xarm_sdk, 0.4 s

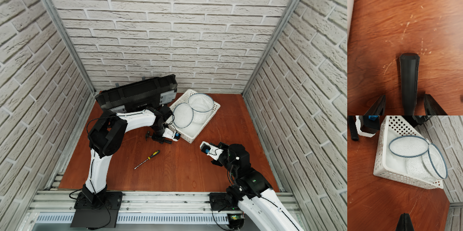R 217 -216 162, 83 31 -46, 56 -45 70, 0. L 327 30 24, 5 -17 -98, -95 29 -10, 49. Camera -118 -12 816, 62 -2 -79, 0 -100 3
right.set_servo_cartesian([217.1, -216.4, 161.6, 123.7, -33.3, 90.6])
right.set_gripper_position(0)
left.set_servo_cartesian([326.6, 29.6, 23.7, -174.2, -8.2, -107.7])
left.set_gripper_position(454)

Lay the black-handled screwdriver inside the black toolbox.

right.set_servo_cartesian([217.1, -216.4, 161.5, 123.8, -33.3, 90.5])
left.set_servo_cartesian([321.4, 32.2, 16.7, -174.4, -7.8, -108.0])
left.set_gripper_position(462)
